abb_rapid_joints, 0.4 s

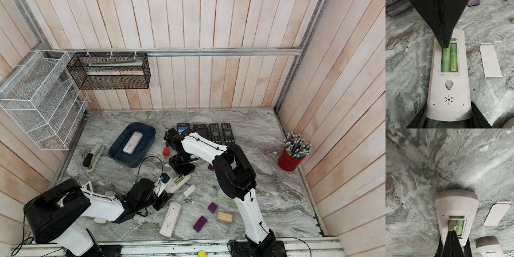R joints 40 124 99 -64 -12 87, 300 -11 44, -13 17 -98, -74 -68 -2, 0. L joints -47 92 21 33 -1 -1, 240 45 13, 53 -57 -63, -73 -68 0, 48. Camera -138 -68 891, 64 -1 -77, -2 -100 -1
T_ROB_R: MoveAbsJ [39.7,124.2,99.1,-64.1,-11.5,87.2], vmax, fine, tool0;
T_ROB_R: g_MoveTo 0.0;
T_ROB_L: MoveAbsJ [-47.3,92.2,20.9,32.6,-0.9,-0.9], vmax, fine, tool0;
T_ROB_L: g_MoveTo 48.4;

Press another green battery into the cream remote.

T_ROB_R: MoveAbsJ [39.8,127.4,98.0,-63.8,-10.9,87.2], vmax, fine, tool0;
T_ROB_L: g_MoveTo 41.5;
